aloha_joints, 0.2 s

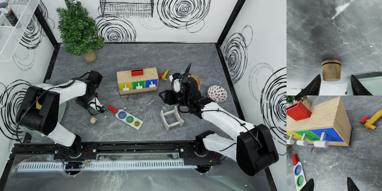R joints 23 59 26 -7 -17 22, 260 -137 116, 55 56 -62, 33 -83 -46, 54. L joints -19 88 44 -40 -29 104, 263 294 35, 23 44 -87, -87 49 2, 49. Camera -199 -8 881, 51 -2 -86, -2 -100 1
[-0.339, 1.531, 0.775, -0.694, -0.502, 1.820, 0.52, 0.409, 1.034, 0.456, -0.127, -0.305, 0.378, 0.57]

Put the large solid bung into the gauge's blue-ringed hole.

[-0.325, 1.554, 0.754, -0.615, -0.505, 1.848, 0.52, 0.275, 1.116, 0.600, -0.287, -0.798, 0.384, 0.58]
